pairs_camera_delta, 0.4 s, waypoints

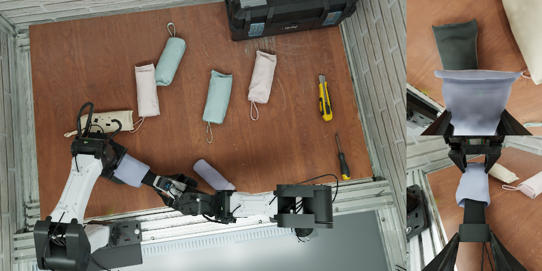R -117 155 1102, -77 -23 59, 42 -89 20, 52. L -279 80 1118, -3 19 98, 47 -87 18, 53. Camera 1193, 1 -18 -98

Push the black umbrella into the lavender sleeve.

R: position x=-24 y=-20 z=-27 rotation rx=+0.4 ry=-6.1 rz=+2.8 grip=-12 | L: position x=+28 y=+24 z=-3 rotation rx=-4.9 ry=+6.2 rz=-1.0 grip=-10
